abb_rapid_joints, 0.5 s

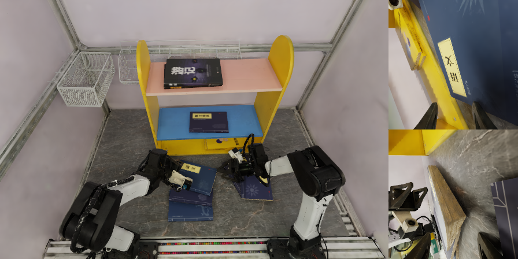R joints 17 110 43 14 -58 43, 304 -61 35, 6 90 -43, -3 -42 -91, 58. L joints -21 82 31 9 14 103, 319 133 63, 56 -49 -66, -50 43 -75, 43. Camera -134 71 872, 64 -1 -77, -2 -100 0
T_ROB_R: MoveAbsJ [17.2,110.1,43.3,14.2,-57.7,42.9], vmax, fine, tool0;
T_ROB_R: g_MoveTo 57.7;
T_ROB_L: MoveAbsJ [-20.7,82.4,31.2,8.6,13.9,103.3], vmax, fine, tool0;
T_ROB_L: g_MoveTo 42.6;

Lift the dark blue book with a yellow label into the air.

T_ROB_R: MoveAbsJ [19.9,110.2,43.5,17.5,-54.5,48.3], vmax, fine, tool0;
T_ROB_R: g_MoveTo 57.6;
T_ROB_L: MoveAbsJ [-21.2,88.9,31.0,16.7,13.3,102.9], vmax, fine, tool0;
T_ROB_L: g_MoveTo 56.3;
